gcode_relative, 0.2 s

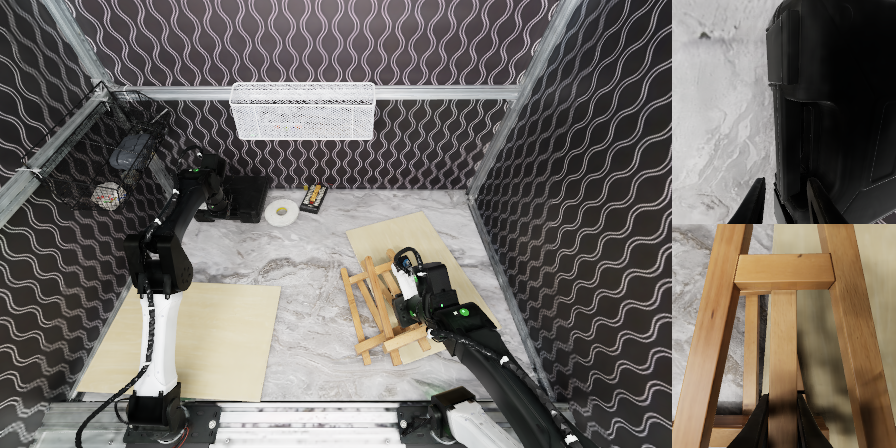R 249 -226 114, 53 21 -82, 35 -94 -1, 19. L 575 312 80, 37 16 -92, 93 -3 37, 33. Camera -56 -62 800, 63 0 -78, 0 -100 0

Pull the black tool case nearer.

T1 G91 G1 X0.0 Y0.0 Z0.0 A0.0 B0.0 C0.0 S3.9
T2 G91 G1 X-0.1 Y0.3 Z-0.8 A0.0 B0.0 C0.0 S34.0
